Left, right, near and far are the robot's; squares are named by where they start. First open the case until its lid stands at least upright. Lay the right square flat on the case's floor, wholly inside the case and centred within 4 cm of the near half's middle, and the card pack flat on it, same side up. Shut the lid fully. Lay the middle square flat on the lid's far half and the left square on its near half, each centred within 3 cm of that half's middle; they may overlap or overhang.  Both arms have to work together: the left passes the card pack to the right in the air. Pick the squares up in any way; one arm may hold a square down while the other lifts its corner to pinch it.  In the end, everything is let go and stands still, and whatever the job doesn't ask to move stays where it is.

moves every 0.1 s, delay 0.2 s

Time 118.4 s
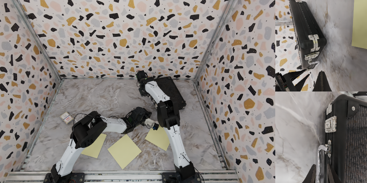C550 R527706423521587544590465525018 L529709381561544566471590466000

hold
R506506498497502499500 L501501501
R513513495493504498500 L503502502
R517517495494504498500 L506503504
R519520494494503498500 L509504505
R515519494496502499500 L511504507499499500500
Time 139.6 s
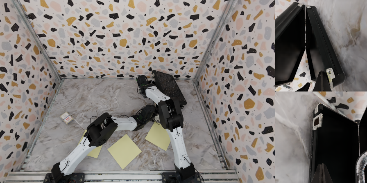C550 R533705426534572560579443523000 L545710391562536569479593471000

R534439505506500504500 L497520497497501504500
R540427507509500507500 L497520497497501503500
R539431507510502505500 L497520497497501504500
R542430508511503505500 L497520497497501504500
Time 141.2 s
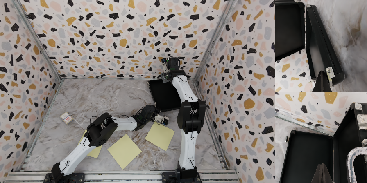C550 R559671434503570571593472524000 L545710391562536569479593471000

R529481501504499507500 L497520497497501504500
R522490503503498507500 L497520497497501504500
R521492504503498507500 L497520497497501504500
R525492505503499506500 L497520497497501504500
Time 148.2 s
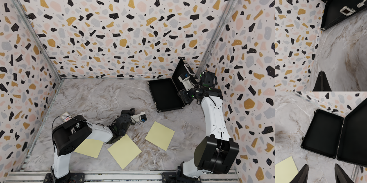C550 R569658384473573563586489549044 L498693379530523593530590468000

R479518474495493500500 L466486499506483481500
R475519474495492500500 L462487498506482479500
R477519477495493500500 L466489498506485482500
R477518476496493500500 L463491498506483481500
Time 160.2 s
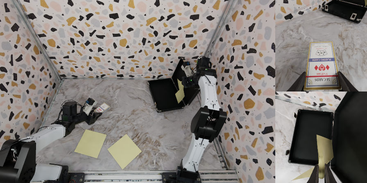C550 R578664411482582554595502530008 L447690371560549563573498432052

R497516516494507499493 L540485499503523497490
R498517509493505498493 L538486499503523497490
R498512504494504498493 L528487498503517497490
R498508502496503498493 L524489496503515497490
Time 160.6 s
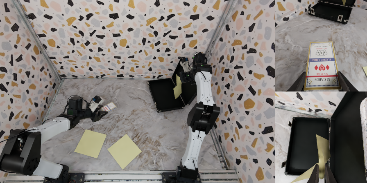C550 R578667420484582554597502525008 L457689373571549551559498419052

R497507500496503498493 L523489496502514497490
R497507500497503498493 L524488498502514497490
R497508500497502498493 L523488499502513497490
R497508501497502498493 L520489497502512496490
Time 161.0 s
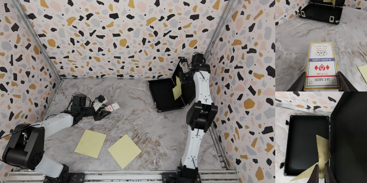C550 R578669421486584552597502523008 L462688373576549543550498413052

R497510501497502498493 L520490497502512496490
R497511501496502498493 L519490497501512496490
R497512501496502499493 L519489498502511497490
R497511501496502499493 L516488497502509497490
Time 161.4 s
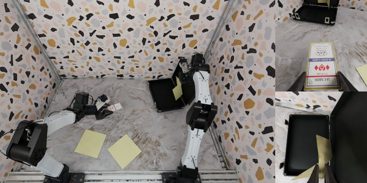C550 R578669421486585551597502523008 L465688373579549537543498410052

R497507501497502499493 L513489496501507496490
R497503501 L511490496501506496490
R497501501 L510490497501506496490
R497500501 L510490498501505496490
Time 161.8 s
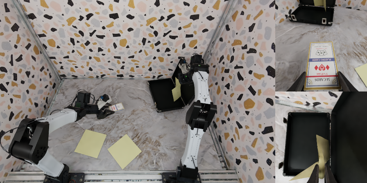C550 R578672421486586549597503523008 L467688373581549534539499408052

R497502500 L510490498501505496490
R499502500 L509491499501504497490
R500502500 L506493499501503498490
R502501500 L503497499
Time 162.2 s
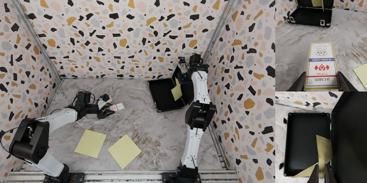C550 R577672421487586549598502522008 L469686372582547532537498407052

hold
hold
hold
hold
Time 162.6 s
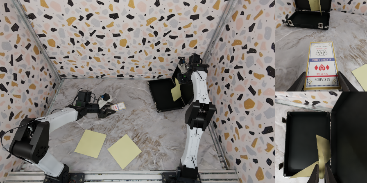C550 R577673421488587548598502521008 L470685372584545530535498406052

hold
hold
hold
hold
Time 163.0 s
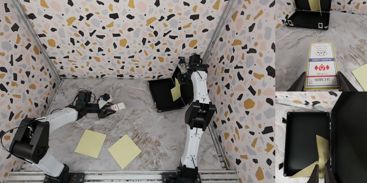C550 R577672421488587548598502521008 L470685372584545530535498406052

hold
hold
hold
hold
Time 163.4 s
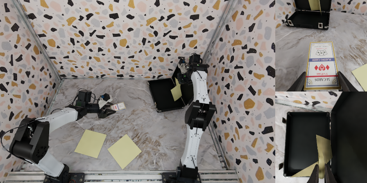C550 R577672421488587548598502521008 L470685372584545530535498406052

hold
hold
hold
hold
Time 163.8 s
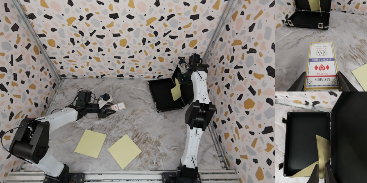C550 R577672421488587548598502521008 L470685372584545530535498406052

hold
hold
hold
hold
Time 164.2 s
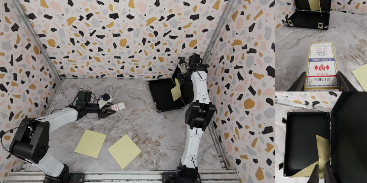C550 R577672421488587548598502521008 L470685372584545530535498406052

hold
hold
hold
hold
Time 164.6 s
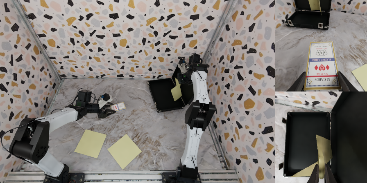C550 R577672421488587548598502521008 L470685372584545530535498406051

hold
hold
hold
hold
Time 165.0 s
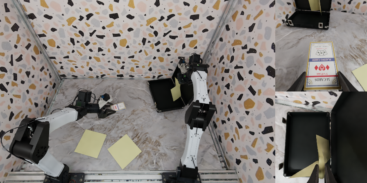C550 R577672421488587548598502521008 L470685372584546531535499406051

hold
hold
hold
hold
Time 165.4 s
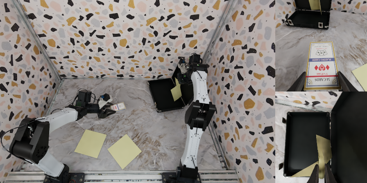C550 R577672421488587548598502521008 L470685372584546531535498406051

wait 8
R494505499 L505499501500503500490
R489510498 L509499501500506500490
R479519495 L520498502500512500490
R470518493 L528493503500517499490
R478510496503502498493 L525491501500516498490
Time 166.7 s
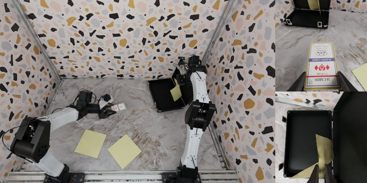C550 R575677421486587547597504522008 L471687372584547528533499406051

R478505500506503499493 L527491497500518498490
R478503501507503499493 L529493494498520498490
R481502498506504499493 L527493495498519498490
R477506498506503501493 L529493494497521498490
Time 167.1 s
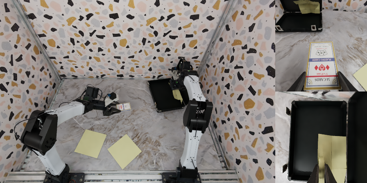C550 R566686418485589543597505524008 L479686374587547517519500402051

R475510498505503503493 L529494492497522498490
R481508498505503503493 L525493493497519498490
R480512499504503504493 L524495489496520498490
R478515499505503506493 L523496487494520499490
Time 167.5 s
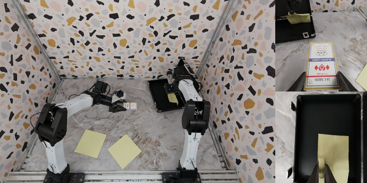C550 R558693415483589543597507523008 L489685376588547501500502400051

R480511499504502506493 L520494490495517498490
R479513499504502508493 L515496487494515498490
R480514501504502509493 L511496485493513499490
R483519500503502508493 L507495489493509498490
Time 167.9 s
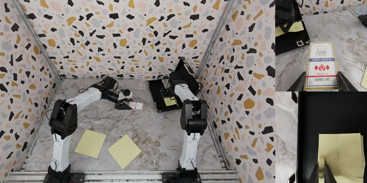C550 R552702413480588542597512521008 L498684377587548487483504402051

R485519499503501507493 L503495489493506498490
R487519501503501505493 L499496488493504498490
R488523501502500504493 L499494491494503497490
R490524500501500503493 L500494493494502497490
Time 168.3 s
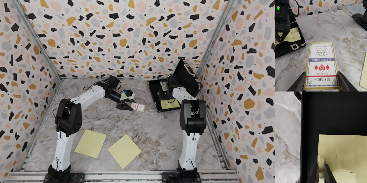C550 R549707413475586544596518520008 L500685376585548480475503403051

R491527499 L500493494494502497490
R493525497 L500494496495501498490
R494521497 L500496498497501498490
R495514497499500501517
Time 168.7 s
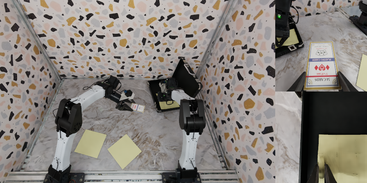C550 R547712413472584546596520521008 L500684374585547477474500404051

R496512497499500501517
R496512496498500501514
R497513495
R497513494
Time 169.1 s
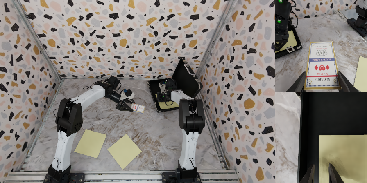C550 R546713414472584547596520521024 L500683373586545475473498404051

R497513494
R498510494
R498504496
R499492499501498500500
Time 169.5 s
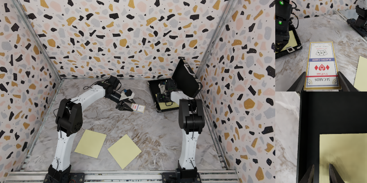C550 R546715413471584546596521521024 L500683373586545475473498404051

R500485500502495500500
R501470499504490501500
R502456499506485501500
R502455500506486500500
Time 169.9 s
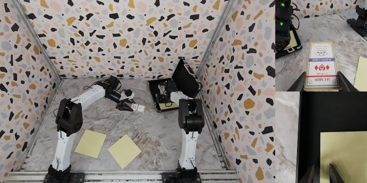C550 R545716412470584545595522522024 L500683373586545475473498404051

R503444496509484500540
R502438490510481500540
R501445489509484501540
R498446483510482501521
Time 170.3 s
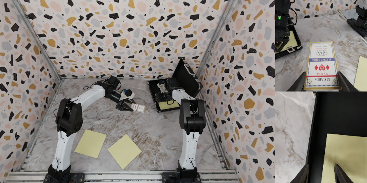C550 R544709412463583542591523535053 L500683373586545475473498404051

R495450474511480501512
R495459474509482501500
R493465467508482501500
R491471462508482501500
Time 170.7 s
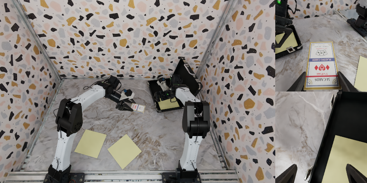C550 R543698408455579541583521551084 L500683373586545475473498404051

R491476460507483500500
R489473458508482501500
R487470458510481501500
R487473459509482501500
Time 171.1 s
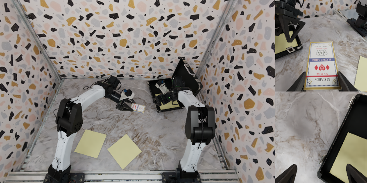C550 R540693398448577537574519565084 L500683373586545475473498404051

R486474457509481501500
R486475456509480502500
R485477456507481502500
R482478455508480502500
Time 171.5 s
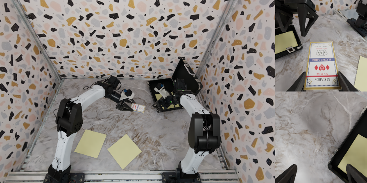C550 R537688387442574534563514577084 L500683373586545475473498404051

R480479457508480502500
R481481459507481502500
R486484470505486502500
R485488478504487502500
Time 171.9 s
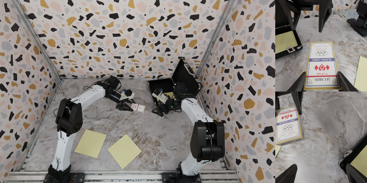C550 R533684376436571528548509587084 L500683373586545475473498404051

R484492482504488501500
R482494483504488501500
R484494485503489502500
R488494487503491502500
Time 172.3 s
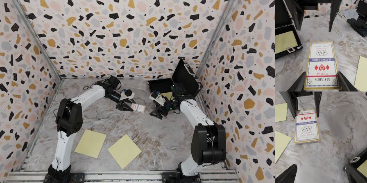C550 R528683372432570524538506592084 L500683373586545475473498404051

R490495490503493502500
R490496492502494501500
R489497494502494501500
R489497496502494502500
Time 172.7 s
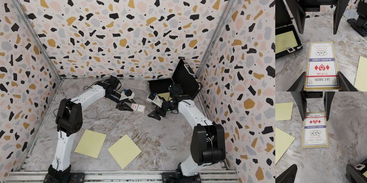C550 R524683370430569520531504595084 L500683373586545475473498404051

R492497497502495502500
R495496498501496502500
R497495497502497501500
R497494497501497501500
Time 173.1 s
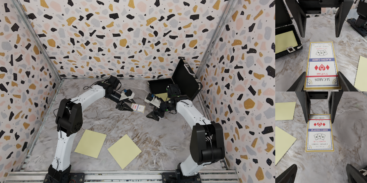C550 R522684369429569518528503596084 L500683373586545475473498404051

R497493497501498501500
R498493497
R498494497
R499494498
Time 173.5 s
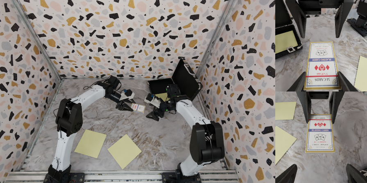C550 R522684369429568518527503596084 L500683373586545475473498404051

R499494498
R500495499
R500496499
R500497499
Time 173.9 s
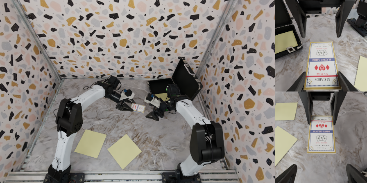C550 R521683369429568517526503597084 L500683373586545475473498404051

R500497500
R500497500
R500497500
hold
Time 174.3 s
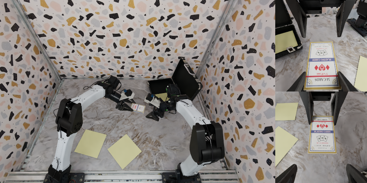C550 R521683369429568517526503597084 L500683373586545475473498404051

hold
hold
hold
hold
